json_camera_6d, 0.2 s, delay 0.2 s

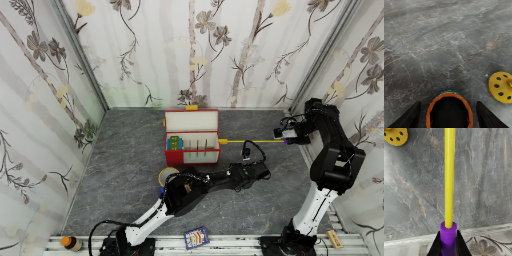R 462 62 931, -12 50 86, -2 -87 50, 15. L 232 201 949, 14 -3 99, 98 18 -13, 72. Camera 891, 1 -63 -77
{"right": {"position": [0.462, 0.062, 0.931], "rotation": [-0.992, -0.042, -0.116, -0.021, -0.865, 0.501], "gripper": 0.015}, "left": {"position": [0.232, 0.201, 0.949], "rotation": [0.175, -0.983, -0.049, 0.975, 0.180, -0.128], "gripper": 0.072}}

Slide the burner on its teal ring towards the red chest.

{"right": {"position": [0.461, 0.062, 0.931], "rotation": [-0.992, -0.043, -0.117, -0.021, -0.866, 0.500], "gripper": 0.001}, "left": {"position": [0.233, 0.210, 0.956], "rotation": [0.182, -0.982, -0.048, 0.974, 0.186, -0.128], "gripper": 0.072}}
